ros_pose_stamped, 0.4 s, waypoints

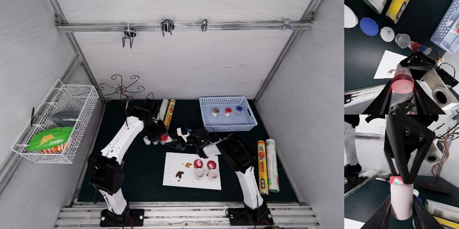R 342 87 142, -6 99 10, 100 5 6, 36. L 339 108 185, 8 -45 -89, 40 -81 44, 42. Camera -83 62 905, 62 0 -78, -1 -100 -1
right_pose: {position: {x: 0.3422, y: 0.0871, z: 0.1418}, orientation: {x: -0.446, y: -0.501, z: -0.524, w: 0.525}}
right_gripper: {position: 0.0358}
left_pose: {position: {x: 0.3394, y: 0.1080, z: 0.1850}, orientation: {x: 0.950, y: 0.206, z: -0.009, w: 0.235}}
left_gripper: {position: 0.0416}

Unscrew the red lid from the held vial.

right_pose: {position: {x: 0.3425, y: 0.0871, z: 0.1413}, orientation: {x: -0.446, y: -0.501, z: -0.524, w: 0.525}}
right_gripper: {position: 0.0229}
left_pose: {position: {x: 0.3371, y: 0.1139, z: 0.1995}, orientation: {x: 0.948, y: 0.211, z: -0.010, w: 0.239}}
left_gripper: {position: 0.0342}
